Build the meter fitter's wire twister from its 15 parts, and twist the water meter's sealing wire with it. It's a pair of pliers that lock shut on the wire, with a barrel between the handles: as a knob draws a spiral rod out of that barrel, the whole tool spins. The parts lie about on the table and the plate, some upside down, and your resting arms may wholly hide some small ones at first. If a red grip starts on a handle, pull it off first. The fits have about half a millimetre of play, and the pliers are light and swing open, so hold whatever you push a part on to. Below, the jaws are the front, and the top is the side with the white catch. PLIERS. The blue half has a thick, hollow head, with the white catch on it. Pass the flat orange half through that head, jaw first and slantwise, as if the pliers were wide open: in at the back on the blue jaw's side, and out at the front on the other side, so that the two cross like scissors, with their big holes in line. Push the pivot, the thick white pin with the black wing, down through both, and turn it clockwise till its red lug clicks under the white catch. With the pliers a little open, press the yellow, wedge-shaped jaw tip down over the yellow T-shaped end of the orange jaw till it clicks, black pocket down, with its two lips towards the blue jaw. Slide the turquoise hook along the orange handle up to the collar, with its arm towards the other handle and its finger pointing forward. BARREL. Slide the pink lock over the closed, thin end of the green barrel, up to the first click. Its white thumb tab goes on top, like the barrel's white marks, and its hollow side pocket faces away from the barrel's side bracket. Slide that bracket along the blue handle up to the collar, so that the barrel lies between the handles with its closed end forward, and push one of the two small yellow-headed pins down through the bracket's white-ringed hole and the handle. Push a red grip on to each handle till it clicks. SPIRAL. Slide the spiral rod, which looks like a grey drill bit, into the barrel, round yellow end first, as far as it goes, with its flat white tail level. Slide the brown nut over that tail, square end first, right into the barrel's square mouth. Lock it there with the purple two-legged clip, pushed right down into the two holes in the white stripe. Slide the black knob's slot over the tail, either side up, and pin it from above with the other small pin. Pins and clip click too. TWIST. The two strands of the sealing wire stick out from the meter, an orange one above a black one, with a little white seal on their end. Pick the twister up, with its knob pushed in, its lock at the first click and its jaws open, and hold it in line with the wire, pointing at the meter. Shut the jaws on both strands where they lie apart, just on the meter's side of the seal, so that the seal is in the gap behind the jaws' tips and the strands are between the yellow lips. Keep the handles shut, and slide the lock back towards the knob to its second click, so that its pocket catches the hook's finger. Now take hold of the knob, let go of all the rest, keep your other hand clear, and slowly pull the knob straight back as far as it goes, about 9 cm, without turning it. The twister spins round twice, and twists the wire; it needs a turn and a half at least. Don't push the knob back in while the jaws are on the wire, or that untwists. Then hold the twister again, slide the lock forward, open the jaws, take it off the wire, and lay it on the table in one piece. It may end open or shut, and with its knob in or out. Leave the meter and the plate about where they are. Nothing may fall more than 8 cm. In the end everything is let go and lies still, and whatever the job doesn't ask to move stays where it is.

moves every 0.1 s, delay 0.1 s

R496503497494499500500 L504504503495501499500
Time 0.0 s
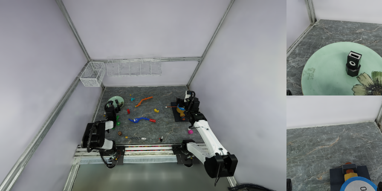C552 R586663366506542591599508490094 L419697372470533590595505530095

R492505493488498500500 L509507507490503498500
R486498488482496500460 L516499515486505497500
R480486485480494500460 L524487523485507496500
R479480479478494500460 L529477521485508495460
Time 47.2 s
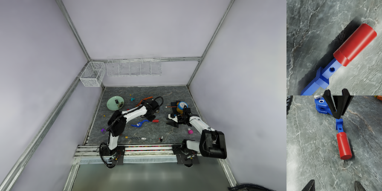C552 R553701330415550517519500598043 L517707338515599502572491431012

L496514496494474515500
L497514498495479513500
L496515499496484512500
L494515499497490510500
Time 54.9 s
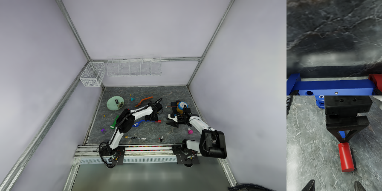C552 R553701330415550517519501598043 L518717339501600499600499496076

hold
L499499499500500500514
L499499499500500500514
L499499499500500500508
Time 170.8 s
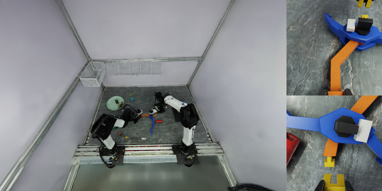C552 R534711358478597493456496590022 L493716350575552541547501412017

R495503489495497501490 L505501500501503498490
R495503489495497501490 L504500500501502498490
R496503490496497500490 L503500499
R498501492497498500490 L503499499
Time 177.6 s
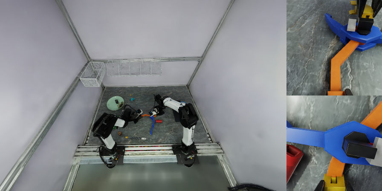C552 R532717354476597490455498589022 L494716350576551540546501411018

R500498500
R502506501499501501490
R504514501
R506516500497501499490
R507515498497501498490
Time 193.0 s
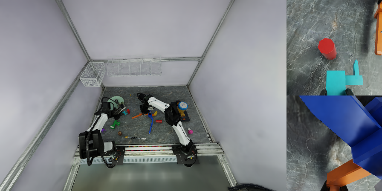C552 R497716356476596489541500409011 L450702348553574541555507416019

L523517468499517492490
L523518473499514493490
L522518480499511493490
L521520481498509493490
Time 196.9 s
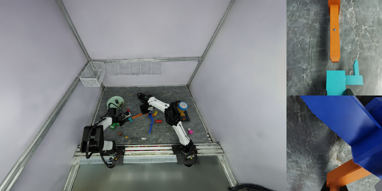C552 R497716356476596489541500409011 L462714341566569530541501409019

L502498502
hold
hold
hold
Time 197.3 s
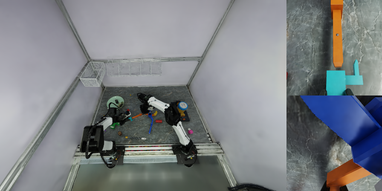C552 R497716356476596489541500409011 L462713342566569531541501409019

hold
hold
L500502499
L499502500
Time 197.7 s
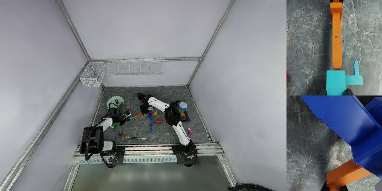C552 R497716356476596489541500409011 L463713341566568532542502409019

L499502500
hold
hold
L501500500501500501490
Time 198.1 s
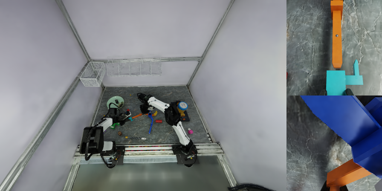C552 R497716356476596489541500409011 L462713341565569532542502410019

L502500499
L503500498
hold
hold
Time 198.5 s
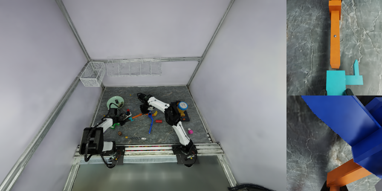C552 R497716356476596489541500409011 L463713341564569533542503409019

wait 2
L501500504499501500490
L503499508
L503499508
L504497510
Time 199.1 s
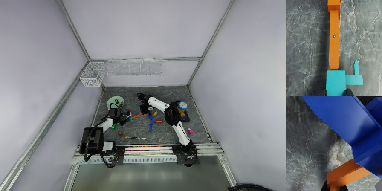C552 R497716356476596489541500409011 L464714341565570531542502409019

L504496510
L506496511
R499500500 L507496511
L506496510
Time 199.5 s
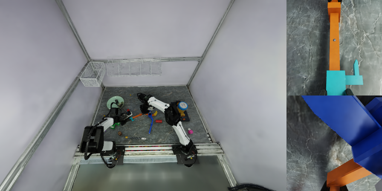C552 R497716356476596489541500409011 L465714342564570531542503409019

R500500500 L504498506
L502499502
hold
hold
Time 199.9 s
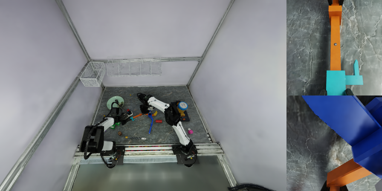C552 R497716356476596489541500409011 L466714342564570531542502409019

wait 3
R497499498500500501490 L507496508502501499490
R493498497499499503490 L513492515504501498490
R493498496499499503490 L516492516504501498490
R492497496499499504490 L517491517503501498490
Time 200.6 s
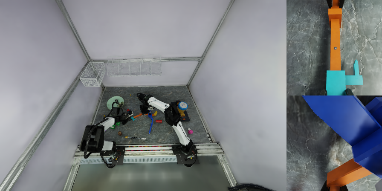C552 R497716356477597489541500409011 L468714343564570531541503409019

R491497496499499504490 L517490517504501498490
R491497496499499504490 L518490517504501497490
R491497496499499504490 L518490516504500497490
R490497495499499505490 L518490517504500497490
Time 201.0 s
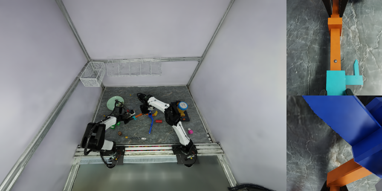C552 R497716356477597489541500409011 L472714345564570531541502409019

R490497495499499505490 L519489517504501498490
R490497495499499505490 L519489517504501498490
R491497495499499505490 L519489517504501498490
R492496496499499504490 L519489516505501497490
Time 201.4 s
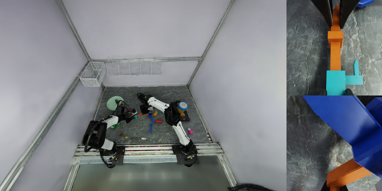C552 R497716356476597489541500409011 L476714347564571531542502409019

R493495497499499503490 L520489517505501497490
R495494498499499503490 L521488518506501497490
R495494498499499503490 L522488518506502497490
R495494498499499503490 L521488517505502496490
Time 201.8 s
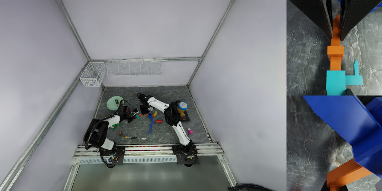C552 R496717356476596489541500409011 L480715349563571531542502409019

R495495498 L517488516505502496490
R495495498 L514488514506502497490
R495495499 L511488513506502497490
R495495499 L510488512506502497490
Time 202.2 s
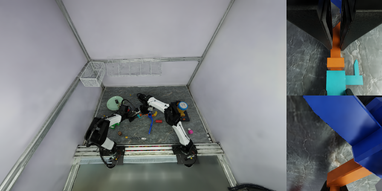C552 R496717356476596488541499409011 L482715350564571530542501409019

R496495499 L510488512506502497490
R498496500500500501490 L508490510505502498490
R500497501 L506492508505501498490
R502498501501500500490 L503494505504501499490
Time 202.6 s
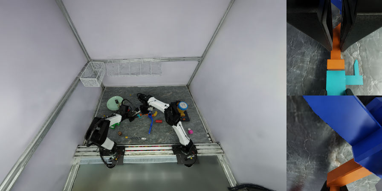C552 R496716356476596489541499409011 L483714350564571530542501409019

R503499501501500499490 L501496502503501499490
R504499502 L500497502502500500490
R504499502 L500497502
R504499502 L500497502
R504499502 L500497502
R504499502 L500497502
R504499502 L500497502
R504499501 L500497502
R504499501 L500497502
R504499501 L500497501
R504499501 L501497501
R504499500 L501497501
R504499500 L500498501
R503500500 L500498500
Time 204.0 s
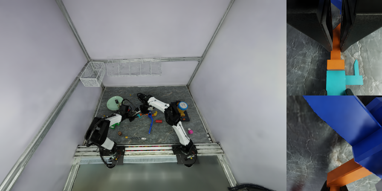C552 R496716356475596489541500409011 L483714350564571531542502409019

R503500500
R503501500
R503501500
R503502500
R503502499
R503502499 L500500500501501499518
R503502499 L500500500501501499518
R503502500 L500501499500500499515
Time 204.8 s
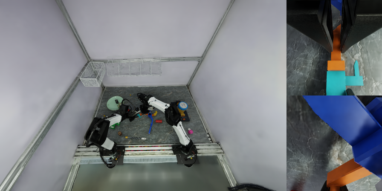C552 R495715356473595488542500409011 L484712352565568534541506409035

R507505503501501495490 L497506494496499501500
R506505503501501495490 L496509493494499502500
R505505504502501496490 L496509492494499502500
R505505504502501496490 L496509493494499502500
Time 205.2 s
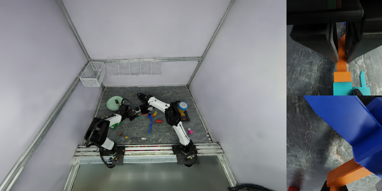C552 R495715355473595488542500409011 L484712352566567534540507409036

R505504504502501496490 L496508493495499502500
R504504504501501497490 L497507495496499501500
R503504503 L497505497497499501500
R501505502 L498503499
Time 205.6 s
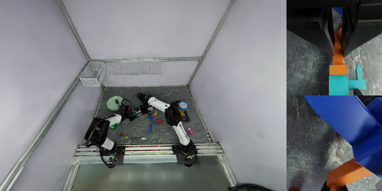C552 R496715356475596489542500409011 L484713351565569532540504409036

R500507502499501499490 L499502500
R499510502497500499490
R498514501496500498490
R498517501495500498490
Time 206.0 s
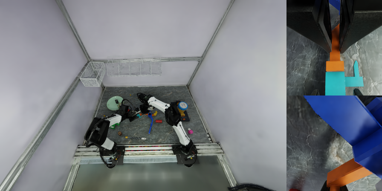C552 R496714357475596489541501409011 L483713350565570531541503409036

R501520498495500497490
R502518497495500498490
R502513498496500498490
R501511499497500499514
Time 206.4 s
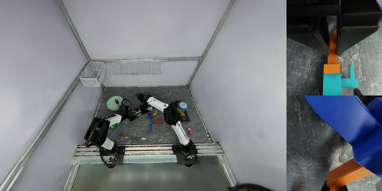C552 R496717357477596488541498409011 L483713350565570531541503409036

R501511499497500499508
R501512499497500499506
R501512499497500499500
R501511499
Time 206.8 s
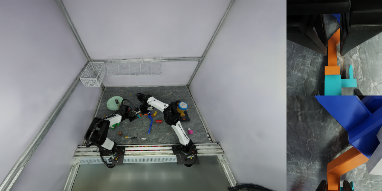C552 R496717357477596487541498409019 L483714350565570531541503409036

R501510498
R500505499
R500500499
R501498499
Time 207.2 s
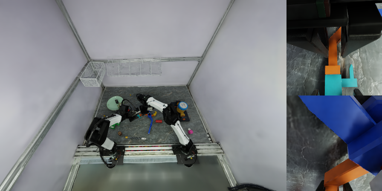C552 R496719356478596485541496409019 L483714350564570531541503409036

R504488500
R507477501499499500500
R510468504501494502500
R514463507503490504500
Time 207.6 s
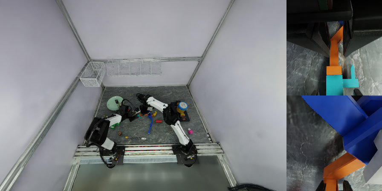C552 R496715356477596485542496410019 L483714350564570531541503409036

R519470505505483506500
R520473504507479508500
R519472503509475511500
R518472501510474512500
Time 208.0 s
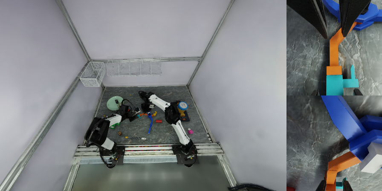C552 R502712358476595483556499417019 L483714350564570531541503409036

R516474502511473513500
R515476502512473513500
R515477502513473514518
R515477502514473514518
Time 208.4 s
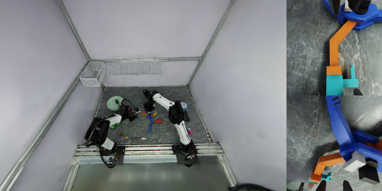C552 R509709358471594481574509433027 L483714350564570531541503409036

R515477502515473514521
R514478502516473514512
R514479501516473514506
R513480500517473514500
